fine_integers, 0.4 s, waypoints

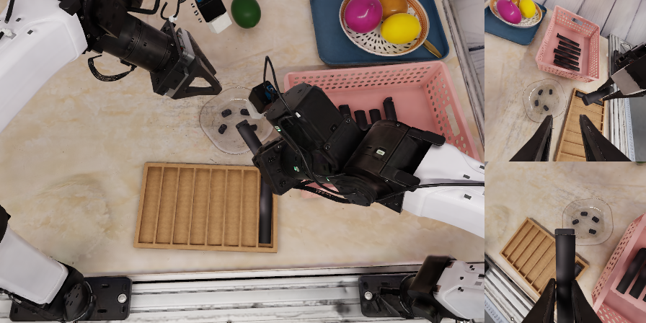R 214 -32 154, 35 43 -83, 58 -80 -17, 20. L 321 57 218, -1 -73 -68, -91 -26 30, 33. Camera -5 16 710, 36 -2 -93, -1 -100 1
21368,-3208,15411,-26158,-7862,-6794,2003,32094,5737,21759,19944,-13087,5567,3283

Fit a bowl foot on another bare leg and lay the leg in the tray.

17436,-1626,10709,-30990,374,-5470,0,32201,5726,21928,19972,-13090,5626,3324
